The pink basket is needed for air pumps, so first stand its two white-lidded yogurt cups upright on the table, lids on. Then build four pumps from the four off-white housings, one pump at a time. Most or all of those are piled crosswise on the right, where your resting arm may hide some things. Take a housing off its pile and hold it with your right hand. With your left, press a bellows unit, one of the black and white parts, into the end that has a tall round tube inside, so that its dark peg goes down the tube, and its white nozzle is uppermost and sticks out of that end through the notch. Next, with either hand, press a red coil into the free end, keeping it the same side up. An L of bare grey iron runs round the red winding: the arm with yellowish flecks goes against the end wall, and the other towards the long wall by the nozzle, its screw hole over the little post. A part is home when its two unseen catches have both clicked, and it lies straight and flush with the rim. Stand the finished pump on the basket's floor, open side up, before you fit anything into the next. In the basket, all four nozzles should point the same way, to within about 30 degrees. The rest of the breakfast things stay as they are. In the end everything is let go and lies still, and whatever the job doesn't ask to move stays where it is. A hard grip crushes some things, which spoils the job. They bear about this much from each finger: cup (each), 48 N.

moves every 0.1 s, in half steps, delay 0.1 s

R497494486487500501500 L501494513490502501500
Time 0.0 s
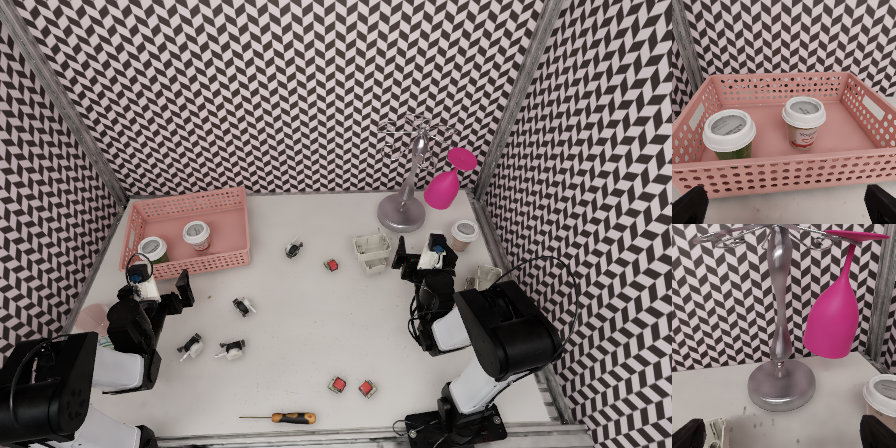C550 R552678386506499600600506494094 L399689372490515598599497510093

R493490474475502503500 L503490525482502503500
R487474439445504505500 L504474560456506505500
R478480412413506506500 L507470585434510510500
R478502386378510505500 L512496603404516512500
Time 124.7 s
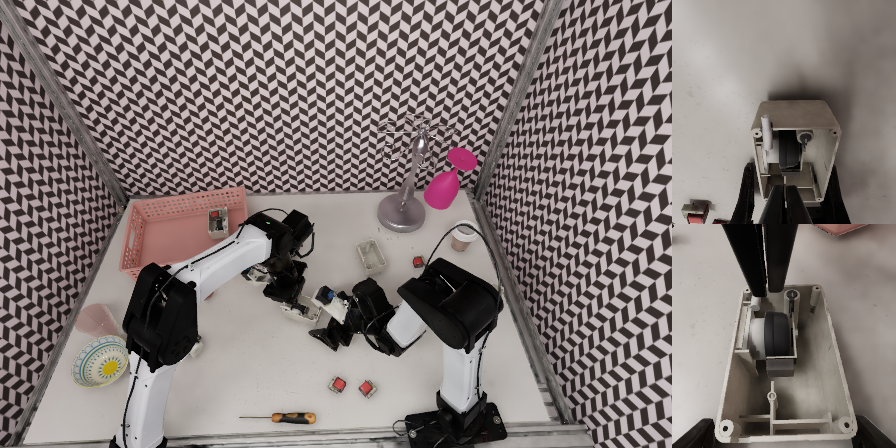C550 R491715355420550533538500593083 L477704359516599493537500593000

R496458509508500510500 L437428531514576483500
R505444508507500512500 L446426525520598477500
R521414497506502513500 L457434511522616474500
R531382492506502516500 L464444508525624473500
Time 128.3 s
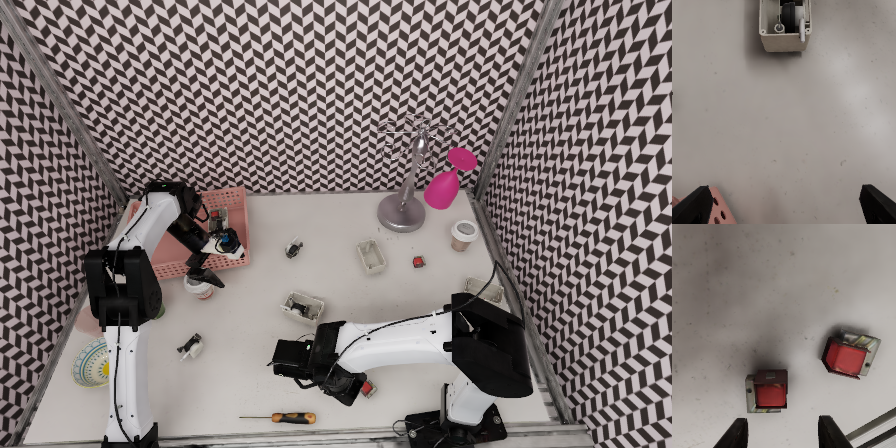C550 R503706314512598515584498445043 L438699378557580479463502407087

L499498490
L499498490
L499498490
R495504511500500500509 L499498490
R489512521500500500509 L499498490
R489526521500500500505 L499498490
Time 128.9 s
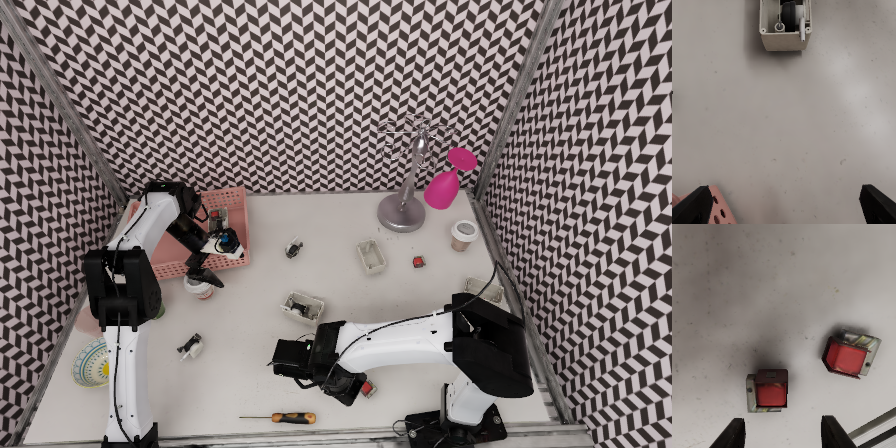C550 R503706314511598515584499445049 L437699378557580479463502407087

R491540518 L501496491
R495544511 L500496493
R503544507 L500496493
R507534507499498494500 L500496493
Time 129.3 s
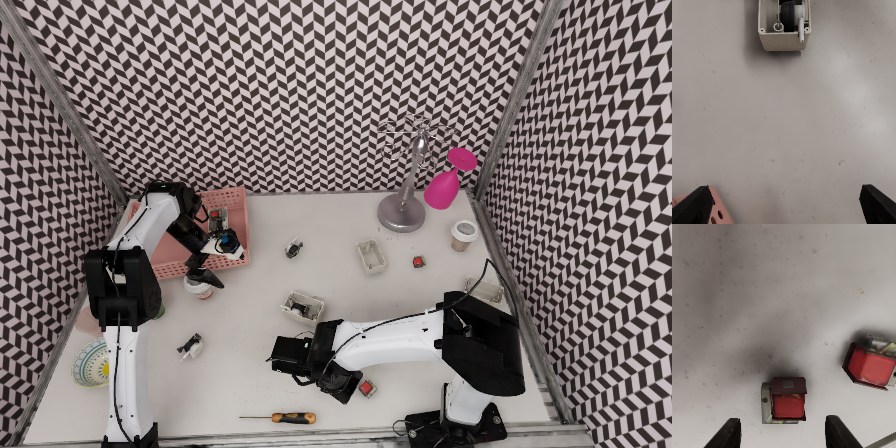C550 R501709316509598515584501445052 L437699378557579479464502407087

R507526507499500494500 L500496493
R508520505499500494500 L500496493
R509520504500500493500 L500496493
R512520503498500492500 L500496493
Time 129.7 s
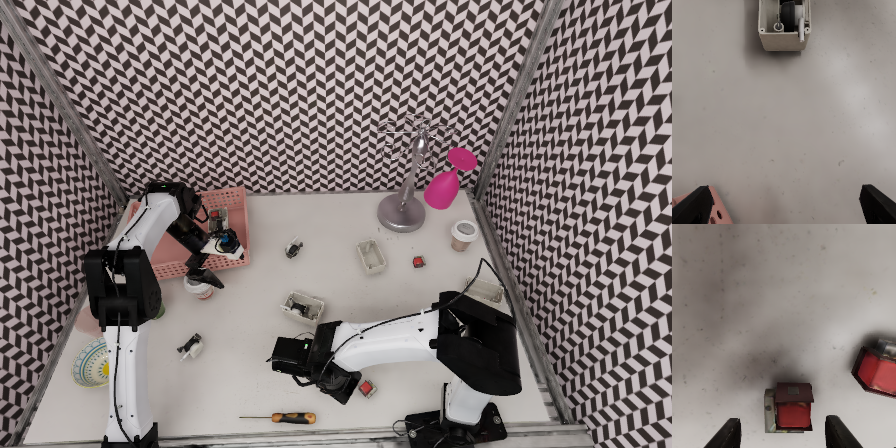C550 R501710317508598516584502446052 L437699378557579479464501407087

R513518501498500492500 L500494493
R513516501498500492500 L500494493
R509508501 L500494493
R503504502 L500494493
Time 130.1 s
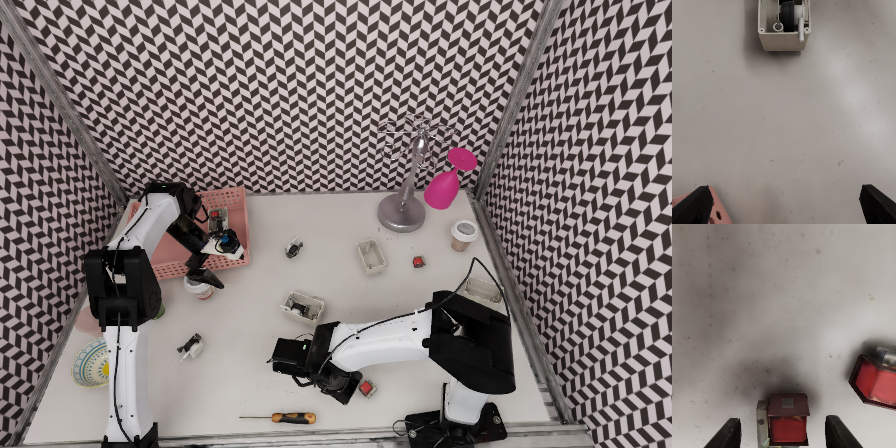C550 R502712317511598515584499446052 L437699378557579479464501407087

L500494493
L502494494
L499494494
L500494493
R501498498500500500460 L500494493
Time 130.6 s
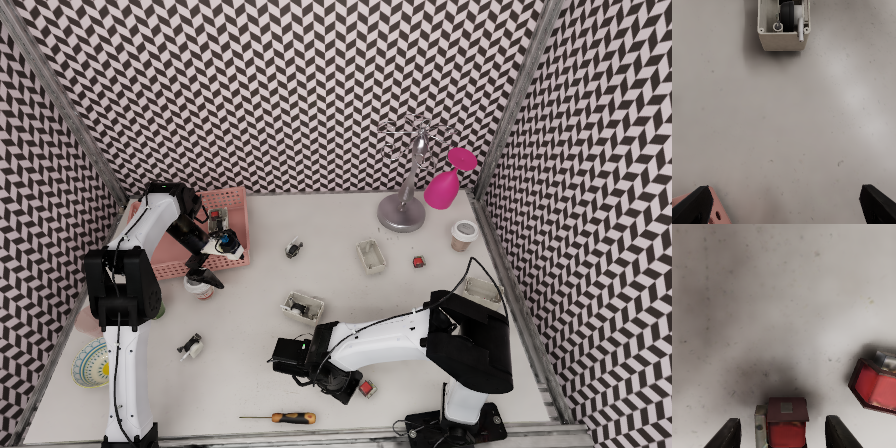C550 R502713317512598515584498446052 L437699378557579479464501407087

R500498500500500500460 L502496494
R500498500500500500466 L500498496
R500498500500500500472 L499500494
R500498500500500500472 L499500494
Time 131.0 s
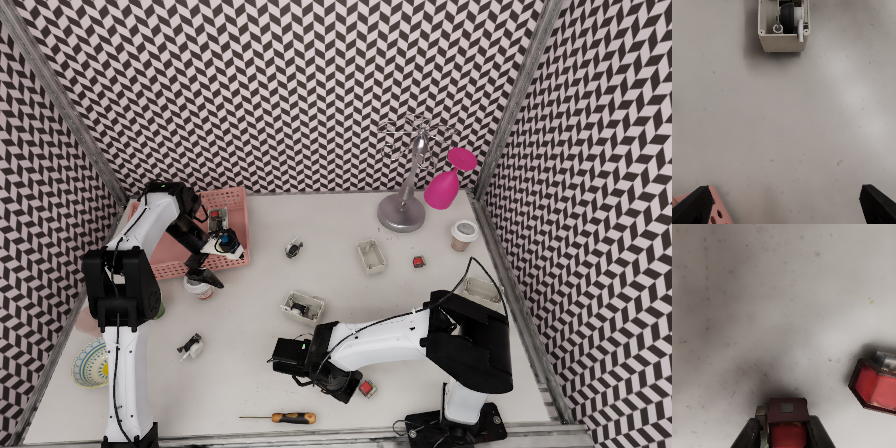C550 R502713317512598515584498446028 L437698378557579479464501407087

R500498500500500500472 L500500496
R501480498 L500500496
R500462500 L500500496
R493418519497476498490 L499500494
R478376541492452497490 L500500496
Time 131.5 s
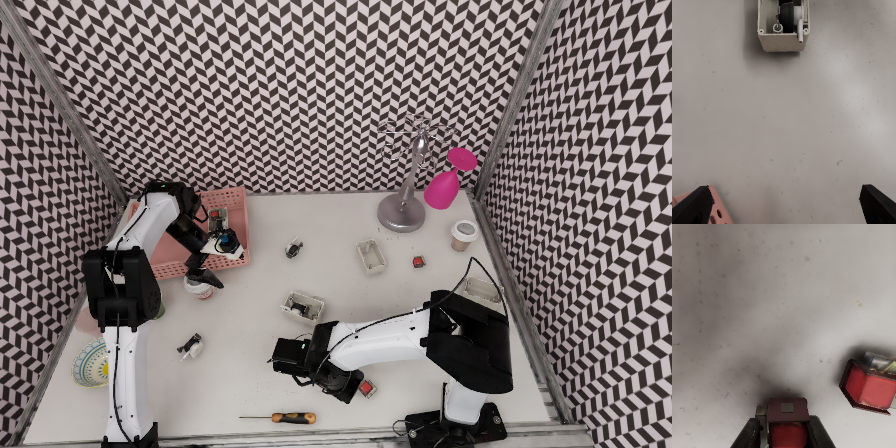C550 R503711317514598514584495446028 L437698378557580479464501407087

R471354567484420495490 L500500496
R477358576479396489490 L500500496
R488404573473378483490 L500500496
R493452567469368475490 L500500496
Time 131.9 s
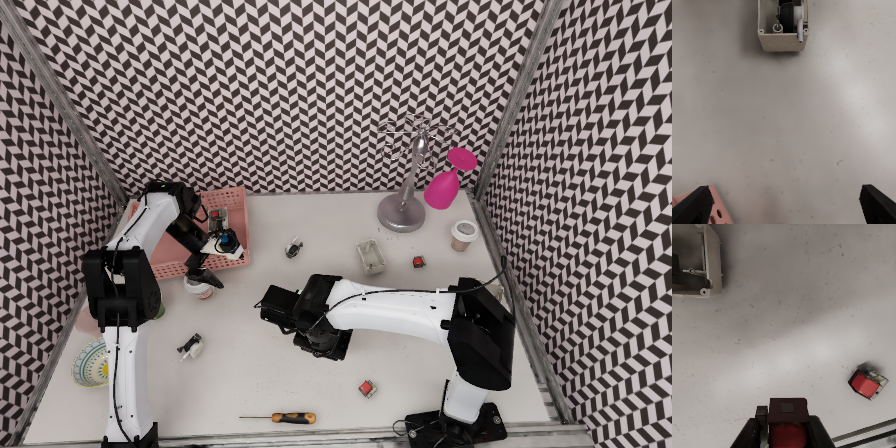C550 R496689331508598516597496476029 L437698378557580479464501407087

R490490563466364476490 L499500494
R479500565464362482490 L499500494
R470510569465362492490 L500500496
R465520573465362499490 L500500496
